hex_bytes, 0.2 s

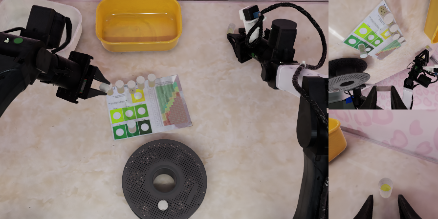R 228 844 590, -45 46 77, 87 2 49, 37. L -125 708 348, 60 79 10, 32 -36 88, 22. Camera 877, 2 92 38, 100 -2 0

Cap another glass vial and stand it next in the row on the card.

7A47FA85980080080097E800800800800800800FFF
